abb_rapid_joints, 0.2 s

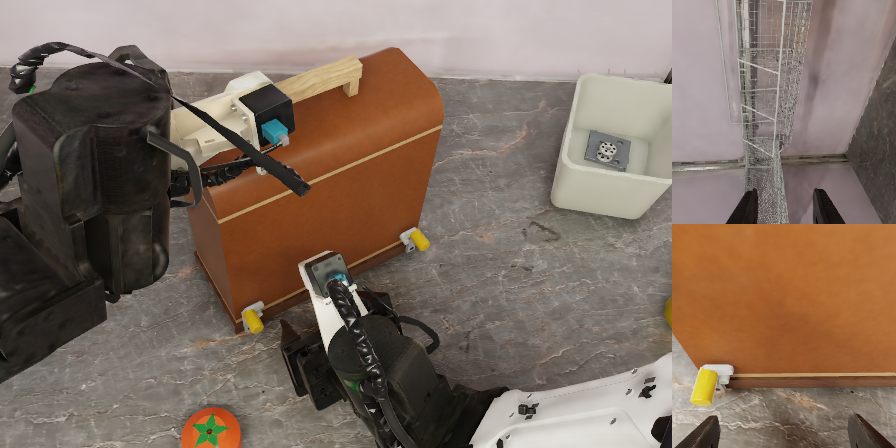R joints 55 98 31 39 25 9, 294 -11 79, 81 41 -43, 47 -88 5, 70. L joints -44 74 59 3 -52 76, 363 137 335, 98 14 -14, -13 -9 -99, 30. Camera -29 0 681, 59 -4 -81, -2 -100 4
T_ROB_R: MoveAbsJ [54.7,98.3,31.2,38.8,25.1,9.1], vmax, fine, tool0;
T_ROB_R: g_MoveTo 70.4;
T_ROB_L: MoveAbsJ [-44.3,73.9,59.4,2.5,-52.4,76.3], vmax, fine, tool0;
T_ROB_L: g_MoveTo 29.6;

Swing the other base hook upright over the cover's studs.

T_ROB_R: MoveAbsJ [57.2,89.3,23.9,35.9,24.3,10.5], vmax, fine, tool0;
T_ROB_R: g_MoveTo 69.8;
T_ROB_L: g_MoveTo 30.4;
